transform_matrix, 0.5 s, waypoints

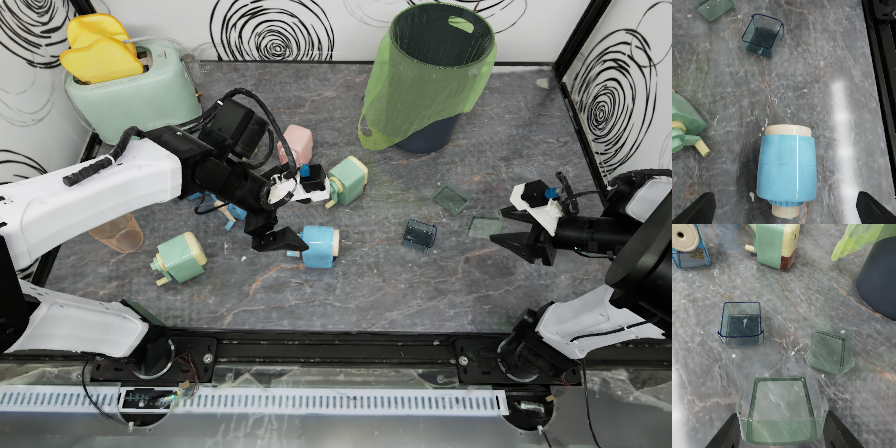R 217 -296 85, 41 74 -54, 89 -44 7, 54. L 202 58 125, -3 -65 -76, -100 2 2, 91. Camera -129 -1 703, 49 0 -87, 1 -100 0
right matrix: 0.189 0.893 0.407 0.217 0.510 -0.444 0.737 -0.296 0.839 0.068 -0.540 0.085; gripper: 0.054
left matrix: 0.002 -1.000 -0.026 0.202 -0.756 0.016 -0.654 0.058 0.654 0.021 -0.756 0.125; gripper: 0.091

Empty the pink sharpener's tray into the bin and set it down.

right matrix: 0.243 0.896 0.373 0.203 0.475 -0.445 0.759 -0.286 0.846 -0.008 -0.533 0.080; gripper: 0.050
left matrix: 0.003 -1.000 -0.028 0.201 -0.757 0.016 -0.653 0.058 0.653 0.023 -0.757 0.125; gripper: 0.092
